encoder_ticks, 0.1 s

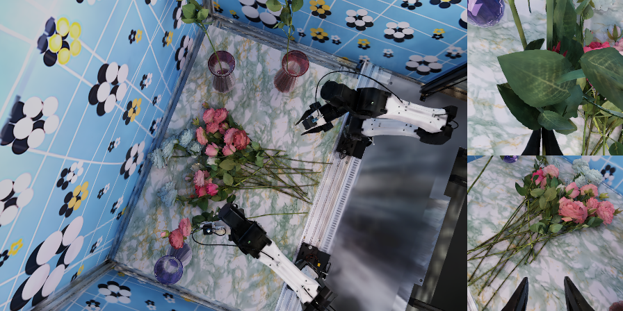R joints 5 55 57 -52 -32 -34, 242 -192 235, 49 58 -65, 77 -64 1, 35. L joints -21 97 86 -61 -15 -46, 365 211 163, 35 14 -92, 45 -89 4, 4. Camera 405 40 1210, 2 -6 -100, -93 -36 0
2110,2673,2691,1458,1681,1664,35,1813,3151,3024,1348,1879,1525,4

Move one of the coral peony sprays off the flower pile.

2110,2673,2691,1458,1681,1664,36,1907,3096,2955,1434,1984,1717,0
